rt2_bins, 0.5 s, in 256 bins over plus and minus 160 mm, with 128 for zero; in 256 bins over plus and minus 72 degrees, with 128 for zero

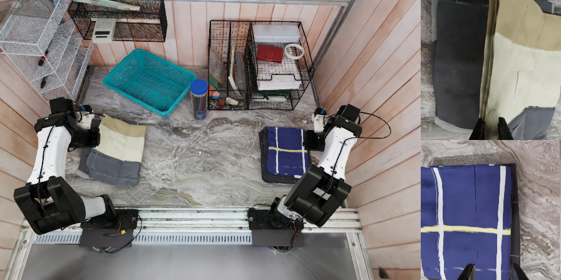R 250 -431 138, 33 3 -94, -7 -100 -6, 32. L 254 365 134, 30 -3 -95, 5 -100 5, 9. Camera -169 -47 950, 47 -1 -88, 0 -100 2

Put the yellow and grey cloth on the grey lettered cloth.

0 128 128 128 128 128 128 160 136 175 76 127 128 128 255
